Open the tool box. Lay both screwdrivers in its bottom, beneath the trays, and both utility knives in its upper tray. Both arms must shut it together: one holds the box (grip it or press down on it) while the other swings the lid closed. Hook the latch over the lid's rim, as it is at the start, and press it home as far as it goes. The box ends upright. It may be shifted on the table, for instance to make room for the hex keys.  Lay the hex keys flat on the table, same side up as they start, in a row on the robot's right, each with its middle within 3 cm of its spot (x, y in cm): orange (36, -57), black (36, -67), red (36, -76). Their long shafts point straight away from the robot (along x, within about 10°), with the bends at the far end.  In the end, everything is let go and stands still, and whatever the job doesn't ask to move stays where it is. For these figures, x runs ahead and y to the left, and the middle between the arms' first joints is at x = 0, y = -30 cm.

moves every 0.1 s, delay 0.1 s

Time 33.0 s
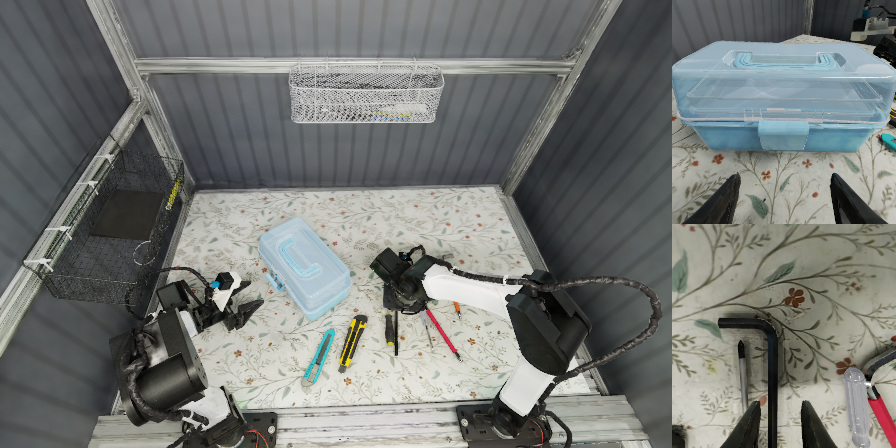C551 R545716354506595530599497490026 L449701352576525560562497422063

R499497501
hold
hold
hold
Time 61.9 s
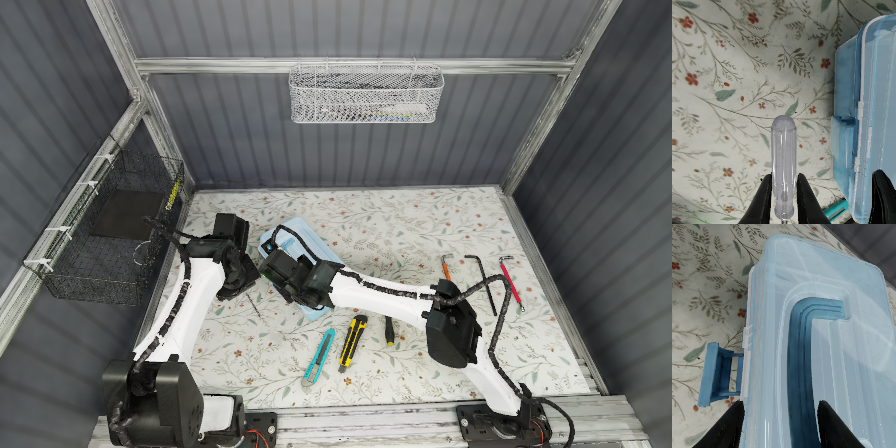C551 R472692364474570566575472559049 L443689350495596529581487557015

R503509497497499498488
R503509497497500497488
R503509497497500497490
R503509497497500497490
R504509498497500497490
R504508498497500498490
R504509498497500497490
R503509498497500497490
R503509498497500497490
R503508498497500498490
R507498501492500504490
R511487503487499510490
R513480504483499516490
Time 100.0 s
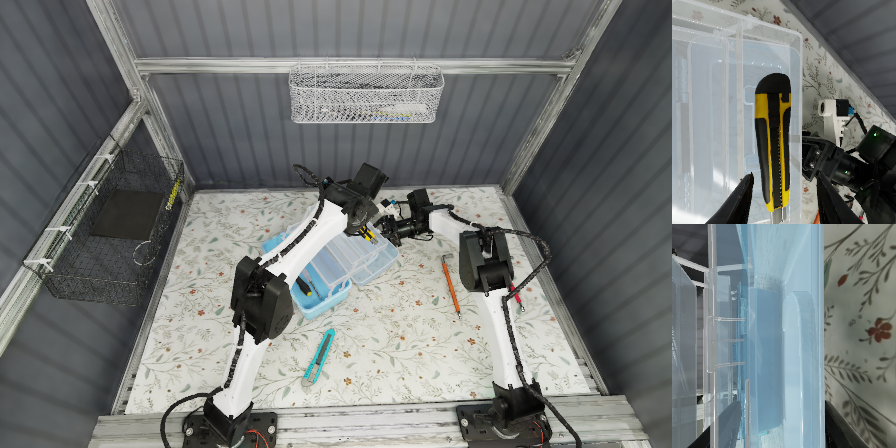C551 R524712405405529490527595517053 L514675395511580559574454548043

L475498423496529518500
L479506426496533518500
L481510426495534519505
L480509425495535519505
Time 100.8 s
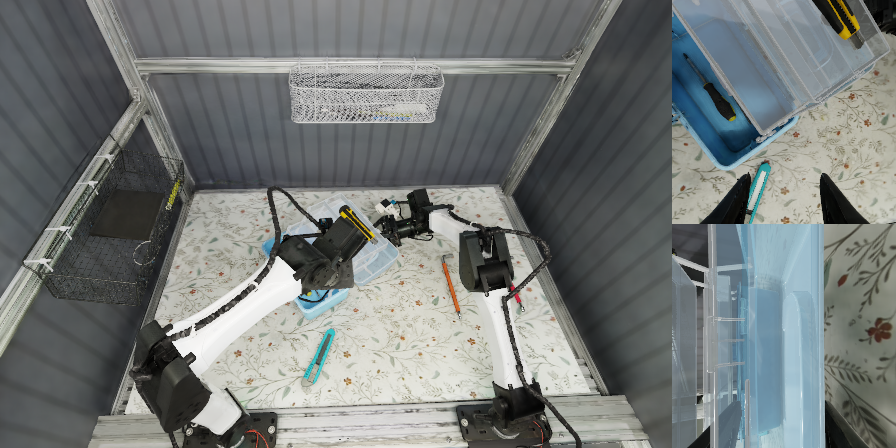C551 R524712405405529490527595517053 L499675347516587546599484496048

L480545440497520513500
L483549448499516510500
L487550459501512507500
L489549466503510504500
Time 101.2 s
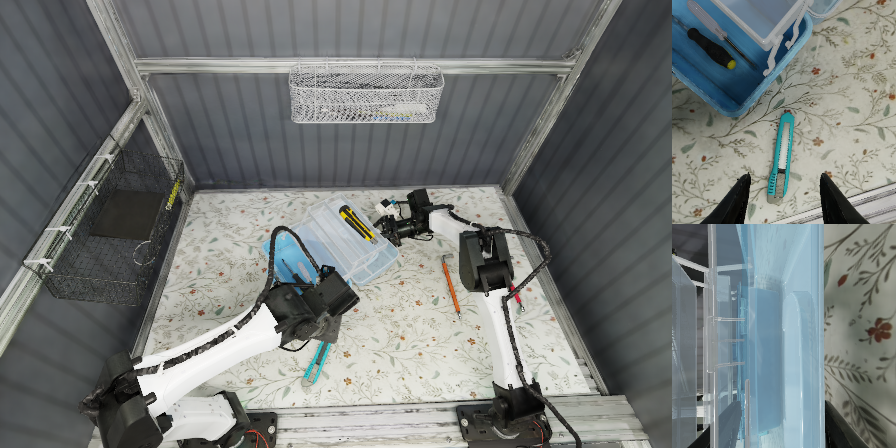C551 R524712405405529490527595517053 L493691325514592538596497473048

L495546480504506502500
L499543491504502500500
L503539501503499499500
L505539505503498498500
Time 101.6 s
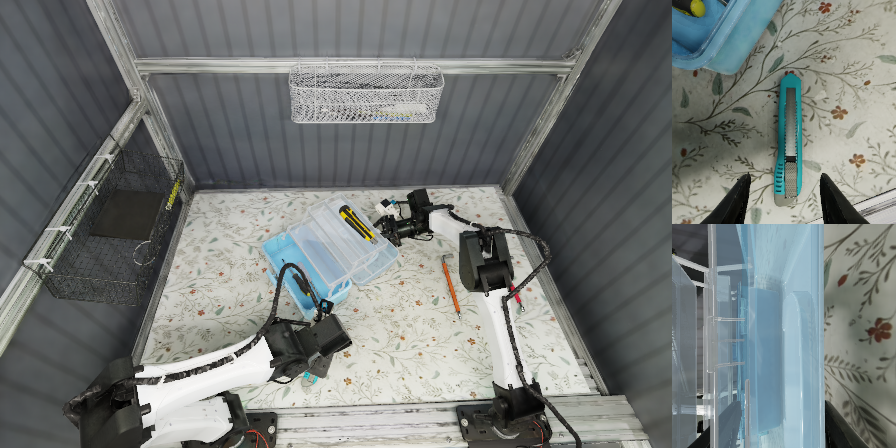C551 R524712405405529490527595517053 L489707316513592537593501464048

L506526506502498498500
L505513505502498498500
L505502505502498498500
L502501503
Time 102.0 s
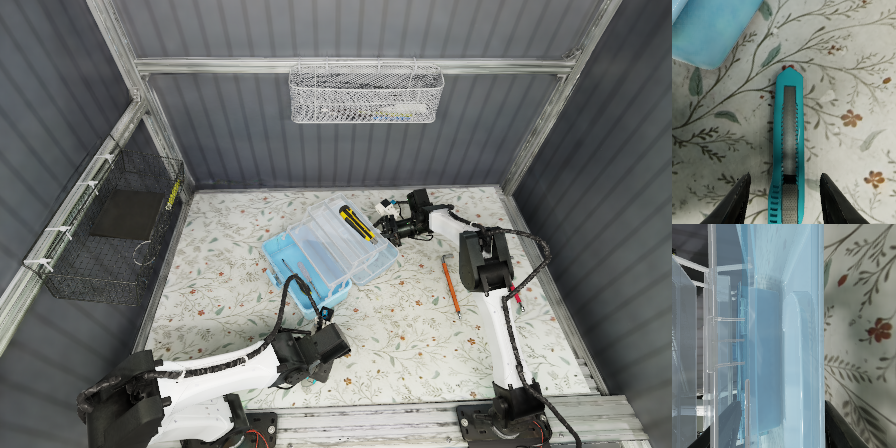C551 R524712405405529490527595517053 L490715317515591538593500464048

L499503502
L497503501
L497503500
L497503500
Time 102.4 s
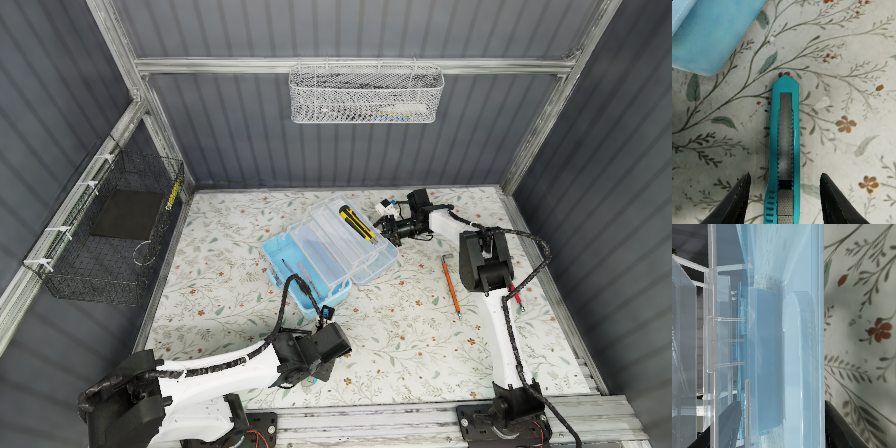C551 R524712405405529490527595517053 L491715317516591539593499464048

L498502500
L498501500
hold
hold
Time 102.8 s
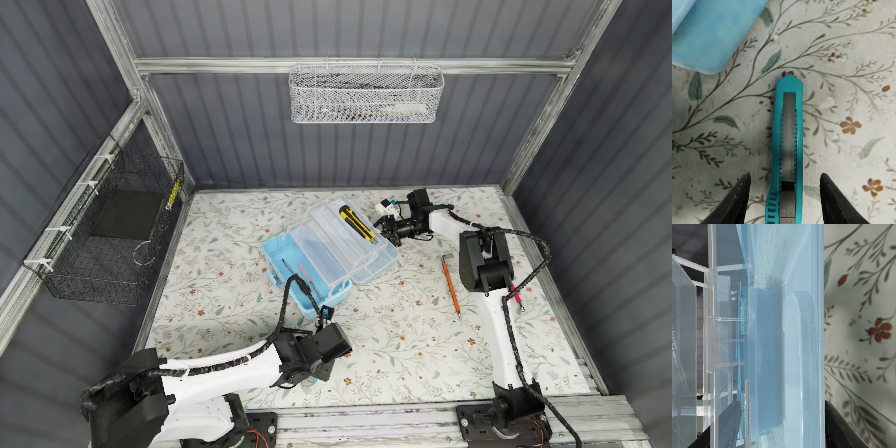C551 R524712405405529490527595517053 L490715318515591539594500466048

hold
L500506499
L501510500500501501500
L501514500
L502510501
L504507502501502498500
L505506503501502498500
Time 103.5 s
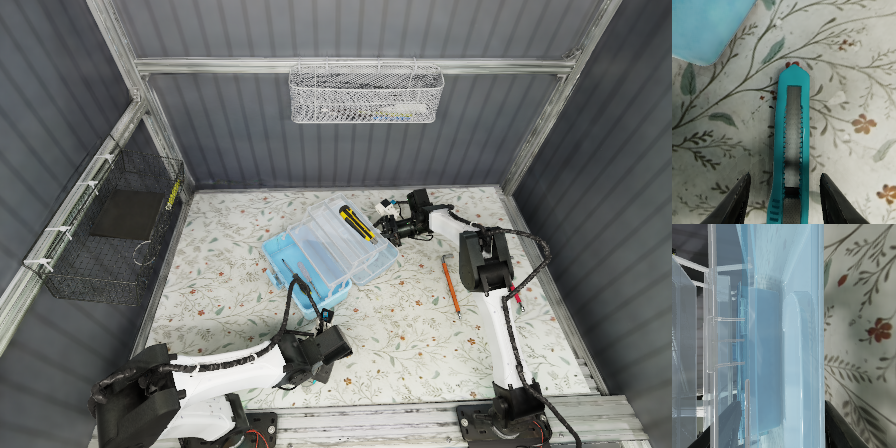C551 R524712405405529490527595517053 L490719317513592538594502466048

L504509502501503498500
L504510501501503499500
L505509501501503499500
L505505502500502498500
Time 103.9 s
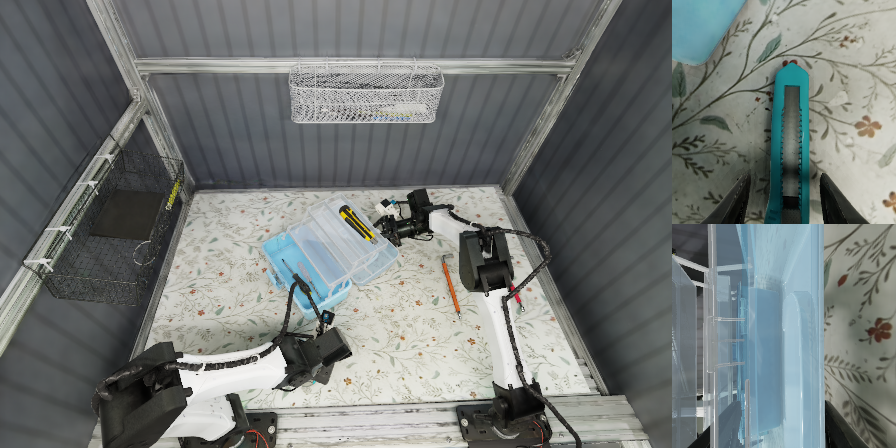C551 R524712405405529490527595517053 L490721317513591539593501465048

L505503502
L504501501
L503501500
L502502500
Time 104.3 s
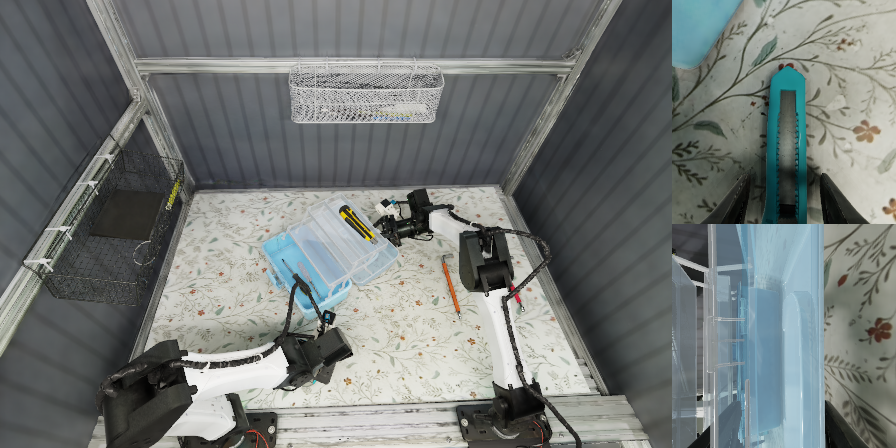C551 R524712405405529490527595517053 L491722318514591539593501464048

L502502500
L501502499
L501501498
L501501498
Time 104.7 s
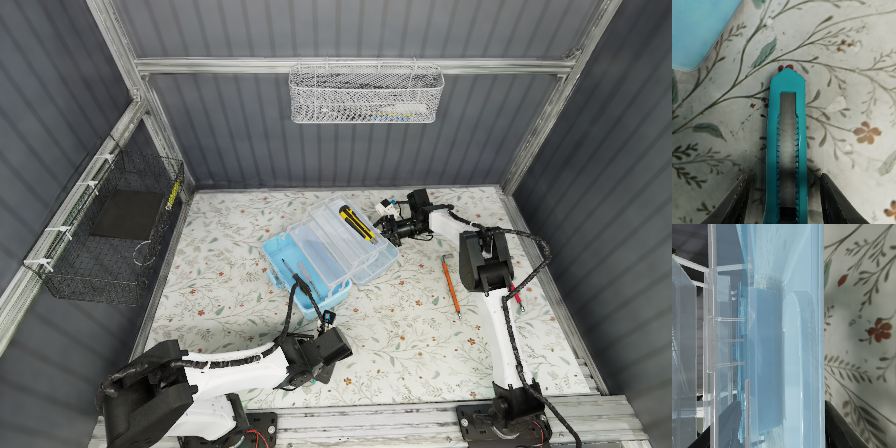C551 R524712405405529490527595517053 L491722318515591539593501464048

hold
hold
hold
hold
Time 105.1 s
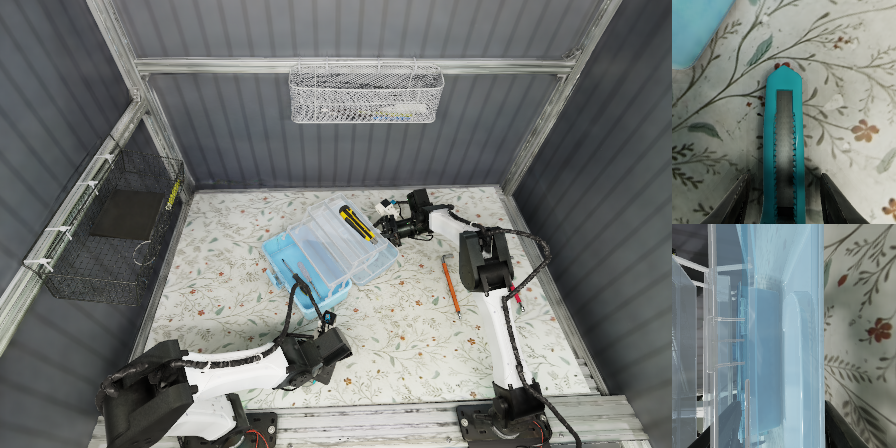C551 R524712405405529490527595517053 L491722318515591538593500463048

L500500500501500500460
L500500500501500500460
L500499501501500500471
L500499501501500500472
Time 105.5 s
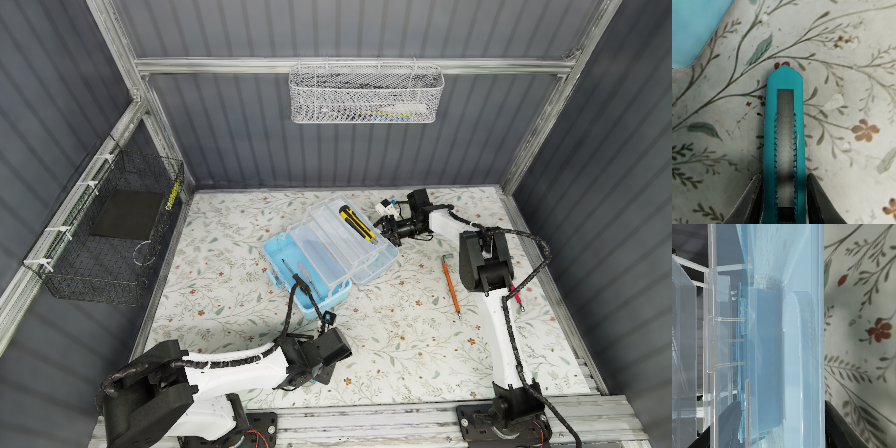C551 R524712405405529490527595517053 L491722318516591538593500463029

L500499501500500500472
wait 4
L500476500
L500452500
L501430501
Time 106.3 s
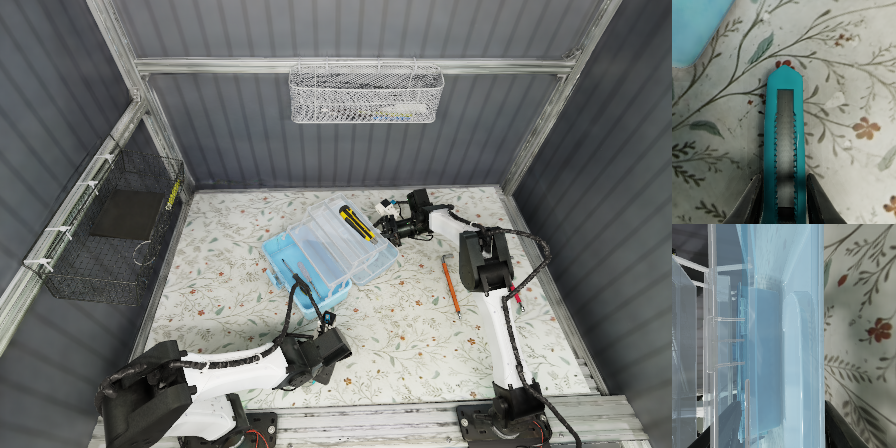C551 R524712405405529490527595517053 L491720318515591538593500463029

L501421501
L494426501499498503490
L489432502497496506490
L491443523496488503490
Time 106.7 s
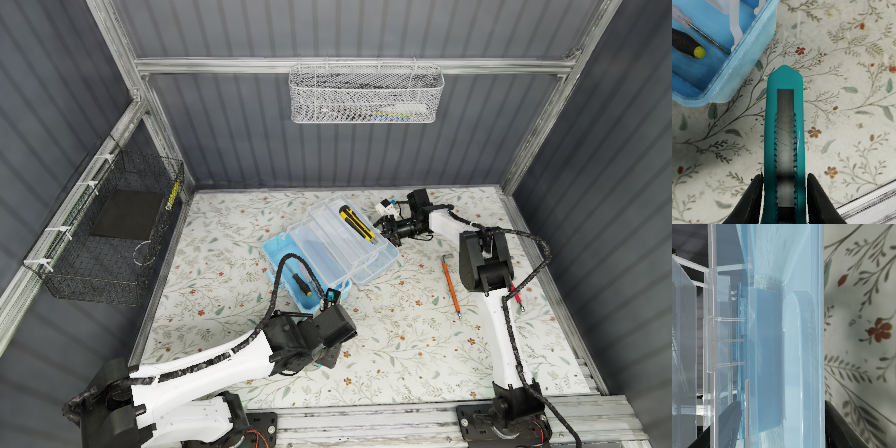C551 R524712405405529490527595517053 L495695321521589542593496463029

L494453545496480500490
L499473564496472497490
L507485573496469494490
L513489578498467490490
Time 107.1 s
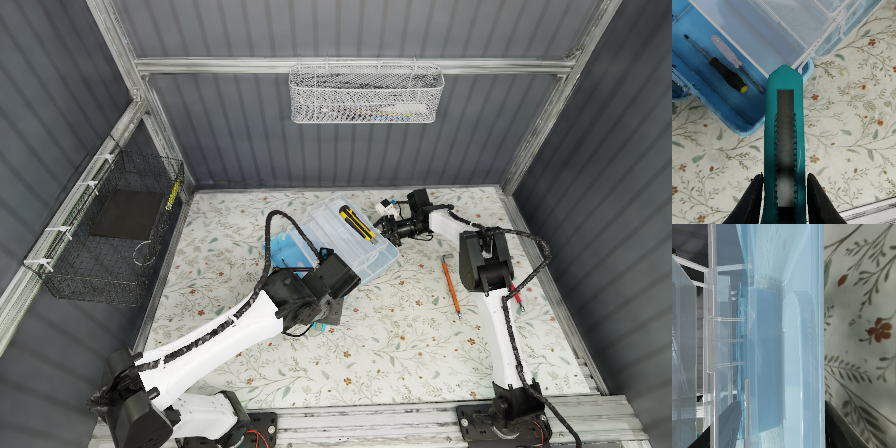C551 R524712405405529490527595517053 L494681338512589544599495485029

L517488582500466488490
L518485584502465486490
L519483586503464486490
L515488579502465487490
